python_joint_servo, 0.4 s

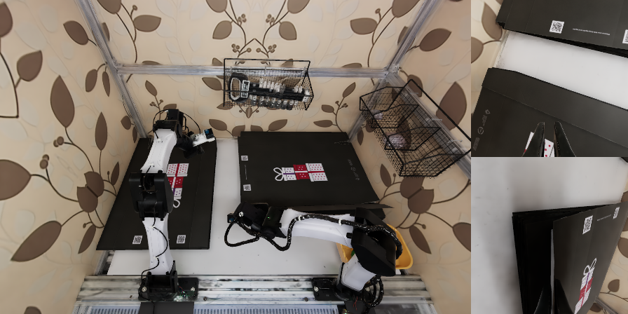R joints 63 99 63 -32 34 -36, 255 -12 93, 65 3 -76, 76 3 65, 2. L joints -1 124 121 -66 29 69, 496 220 182, 32 -48 -82, -93 -30 -19, 9. Camera -123 79 885, 64 -1 -77, -1 -100 1
right.servo_j([1.102, 1.736, 1.100, -0.558, 0.601, -0.631])
right.gripper.move(0.002)
left.servo_j([-0.010, 2.173, 2.117, -1.148, 0.503, 1.210])
left.gripper.move(0.009)

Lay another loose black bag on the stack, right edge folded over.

right.servo_j([1.102, 1.719, 1.095, -0.571, 0.607, -0.648])
right.gripper.move(0.000)
left.gripper.move(0.008)
